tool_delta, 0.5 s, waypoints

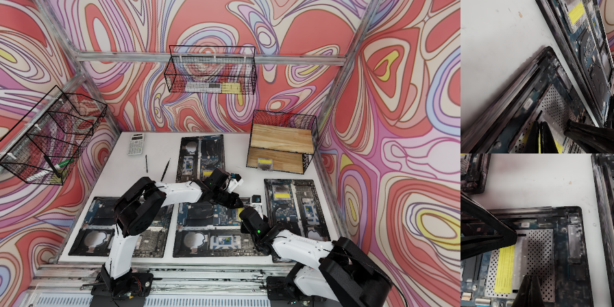R 85 818 329, -14 73 67, 99 16 3, 0. L 51 820 384, 75 66 -5, 54 -66 -52, 0. Camera 846, 0 77 64, 100 -1 0

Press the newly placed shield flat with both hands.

R516498478497492500500 L508519477506497497500
